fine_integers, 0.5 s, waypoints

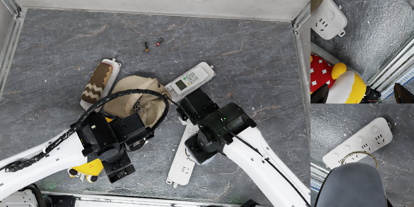R 189 -170 148, -1 -1 -100, 61 -79 0, 44. L 153 74 131, -2 2 -100, -86 -52 0, 96. Camera 60 -44 841, 34 2 -94, 6 -100 0
18937,-16976,14825,29652,10148,-264,4417,15337,7407,13054,-27265,15414,399,9578

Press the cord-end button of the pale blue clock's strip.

19020,-14901,10180,30050,8994,-108,3854,15737,7122,14245,-27554,15388,-377,9581
